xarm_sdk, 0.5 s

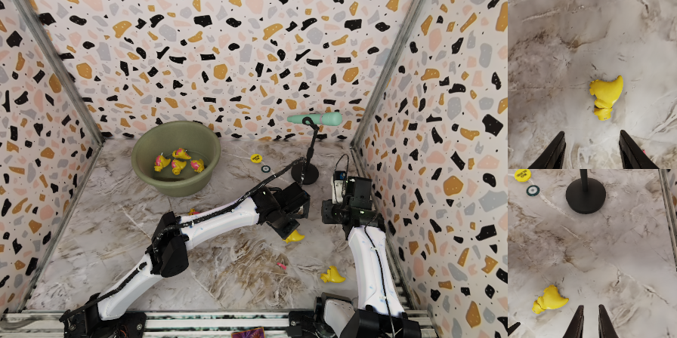R 285 -344 167, 63 0 -78, -1 -100 0, 14. L 270 -206 92, 28 -32 -91, -78 -63 -2, 50. Camera -161 -72 876, 65 -4 -76, -2 -100 3
right.set_servo_cartesian([284.8, -344.4, 166.8, -179.7, -38.9, -0.6])
right.set_gripper_position(126)
left.set_servo_cartesian([269.8, -205.6, 92.4, -178.8, -24.9, -51.6])
left.set_gripper_position(458)

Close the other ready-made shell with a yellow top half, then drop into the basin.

right.set_servo_cartesian([284.7, -344.4, 167.1, -179.7, -39.0, -0.6])
right.set_gripper_position(128)
left.set_servo_cartesian([258.5, -218.7, 52.5, -180.4, -22.7, -52.4])
left.set_gripper_position(456)
